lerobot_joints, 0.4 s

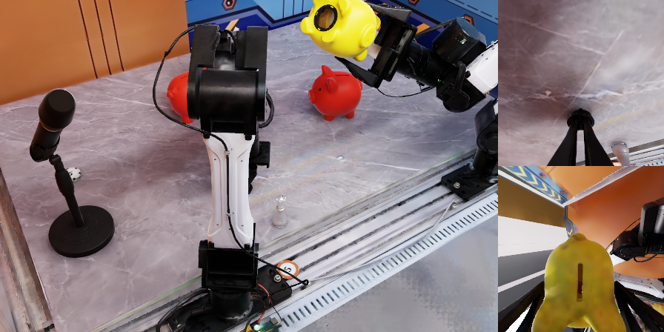R joints 45 66 12 84 -19 119, 177 -51 308, 35 81 48, -10 54 -83, 94. L joints -35 96 55 -50 2 0, 219 151 14, -2 1 -100, -57 -82 0, 9. Camera -416 520 712, 64 -39 -66, -52 -86 0
{"right_j1.pos": 44.5, "right_j2.pos": 66.0, "right_j3.pos": 12.1, "right_j4.pos": 83.6, "right_j5.pos": -19.1, "right_j6.pos": 119.4, "right_grip.pos": 99, "left_j1.pos": -34.9, "left_j2.pos": 96.0, "left_j3.pos": 55.2, "left_j4.pos": -50.4, "left_j5.pos": 2.0, "left_j6.pos": -0.1, "left_grip.pos": 10}

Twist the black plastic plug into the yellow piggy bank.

{"right_j1.pos": 44.5, "right_j2.pos": 66.0, "right_j3.pos": 12.1, "right_j4.pos": 83.6, "right_j5.pos": -19.1, "right_j6.pos": 119.4, "right_grip.pos": 56, "left_j1.pos": -35.0, "left_j2.pos": 94.7, "left_j3.pos": 57.1, "left_j4.pos": -53.5, "left_j5.pos": 2.1, "left_j6.pos": -0.2, "left_grip.pos": 0}
